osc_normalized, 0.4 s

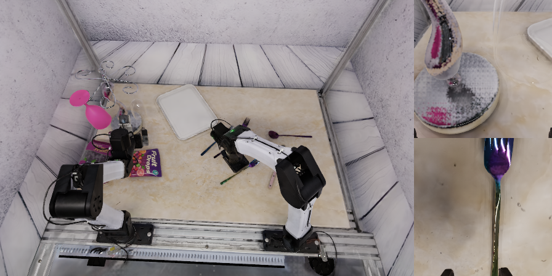R 277 -102 60, 8 -14 -99, -82 -57 2, 33. L 397 346 103, 89 17 -42, 16 -98 -6, 93. Camera -114 -2 927, 51 2 -86, 5 -100 0

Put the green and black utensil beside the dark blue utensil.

[-0.008, -0.150, -0.143, -0.003, 0.000, -0.001, 0.30, 0.000, 0.000, 0.000, 0.000, 0.000, 0.000, -0.99]
